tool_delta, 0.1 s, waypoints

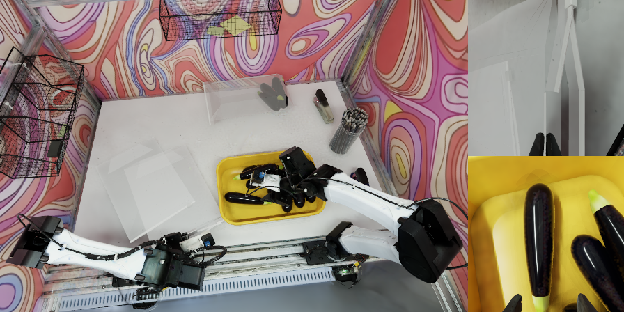R 84 787 315, -60 79 11, 15 -2 99, 45. L -177 808 179, 8 74 67, 35 61 -71, 1. Camera 865, -2 86 50, 100 3 0

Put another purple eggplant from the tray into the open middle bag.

R493492519503500501501 L502461511503502511499
